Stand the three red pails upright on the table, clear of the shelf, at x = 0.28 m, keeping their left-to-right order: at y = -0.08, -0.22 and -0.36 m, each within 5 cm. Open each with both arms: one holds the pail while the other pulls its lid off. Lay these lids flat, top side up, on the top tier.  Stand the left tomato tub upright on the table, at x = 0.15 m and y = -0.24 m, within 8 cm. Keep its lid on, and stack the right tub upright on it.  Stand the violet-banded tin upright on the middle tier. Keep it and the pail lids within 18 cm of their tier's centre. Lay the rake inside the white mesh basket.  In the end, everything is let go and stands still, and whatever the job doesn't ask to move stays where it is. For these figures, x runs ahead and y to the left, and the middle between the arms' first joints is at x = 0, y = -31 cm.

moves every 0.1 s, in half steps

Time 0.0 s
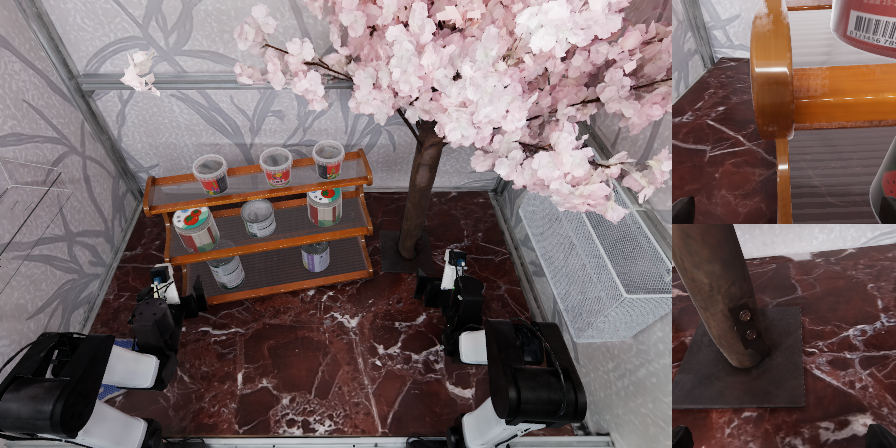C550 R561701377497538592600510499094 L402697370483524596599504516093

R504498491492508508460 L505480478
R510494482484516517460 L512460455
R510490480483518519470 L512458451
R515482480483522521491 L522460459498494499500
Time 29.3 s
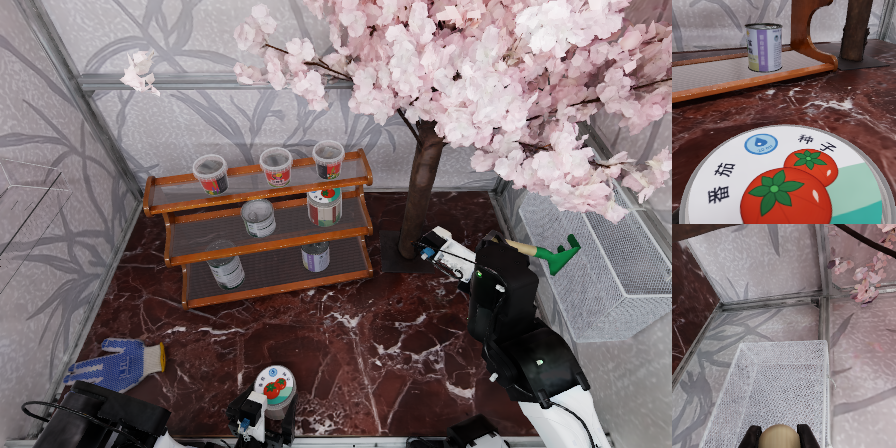C550 R564625346534522592522404515020 L466704308531511594595499469084

R511432500528504475500 L500506500
R509440499526504480500 L500506500
R507444499524504484500 L500506500
R507444499523504486500 L498504499
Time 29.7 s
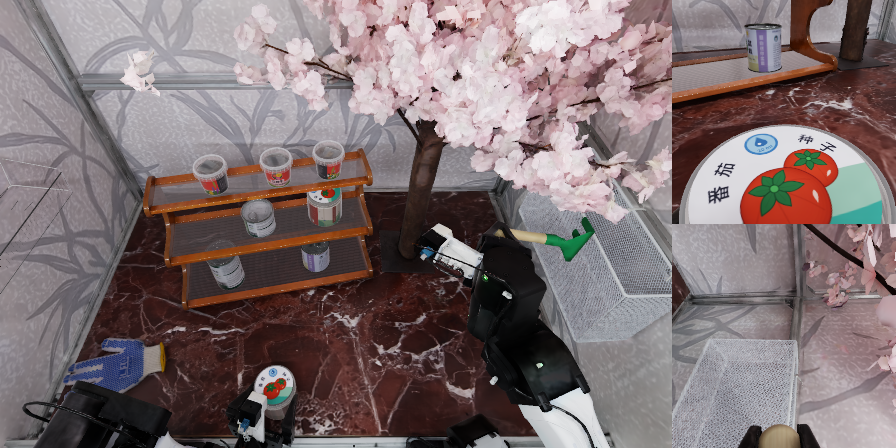C550 R565620347536513592510401511020 L466704308532511594595499468084

R505446498524502489500 L498504499
R506448496524502490500 L498504499
R506450496524502490500 L498504499
R507450494524502490500
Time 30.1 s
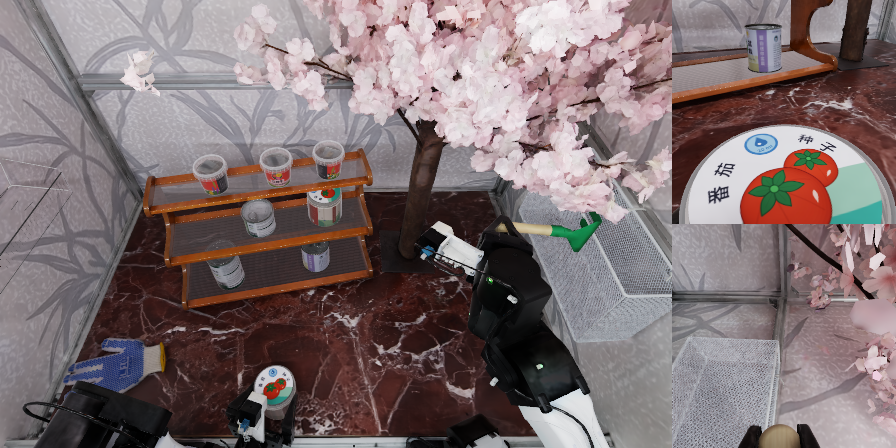C550 R565617347536508593502400507020 L466704308531511594595499468084

R506456496520502493500
R504462495519502497500
R504466495519502501500
R504468495518502503500
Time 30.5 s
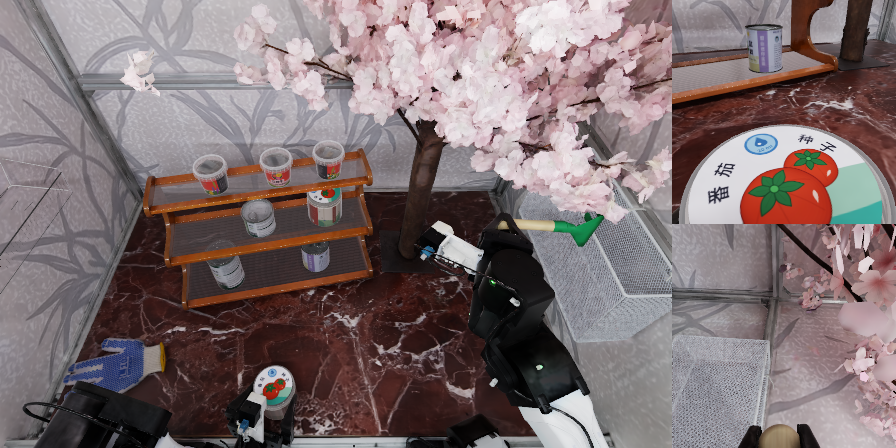C550 R565615347536505593498400506020 L466704308531511594595499468084

R506472496517502505500
R504472495517502505500
R504474495516502504500
R504478495514502504500
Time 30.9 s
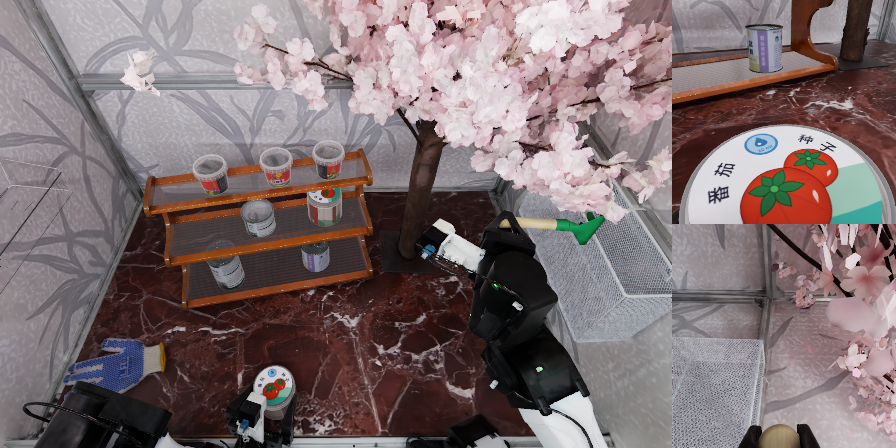C550 R565613346536501593499400502020 L466704308531511594595499468084

R503484497509502504500
R500490500506500502500
R500496500
hold
